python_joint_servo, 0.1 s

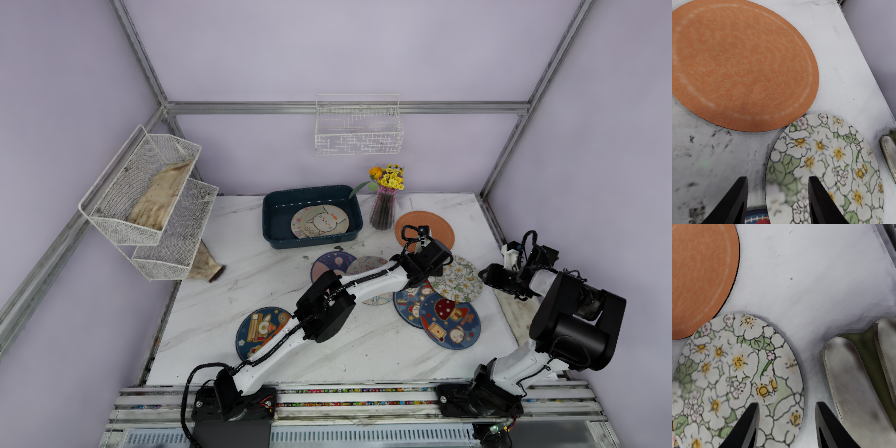R joints -34 93 45 -15 -27 -8, 330 -428 50, 58 15 -80, -22 -92 -33, 39. L joints -60 150 128 -21 -18 -43, 383 -250 71, 62 -46 -64, -29 -89 36, 39. Camera -131 58 877, 64 -1 -77, -2 -100 0
right.servo_j([-0.590, 1.622, 0.784, -0.260, -0.472, -0.131])
right.gripper.move(0.039)
left.servo_j([-1.048, 2.615, 2.242, -0.366, -0.313, -0.752])
left.gripper.move(0.039)

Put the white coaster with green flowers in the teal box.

right.servo_j([-0.596, 1.646, 0.775, -0.213, -0.508, -0.151])
right.gripper.move(0.038)
left.servo_j([-1.060, 2.661, 2.260, -0.350, -0.330, -0.737])
left.gripper.move(0.038)
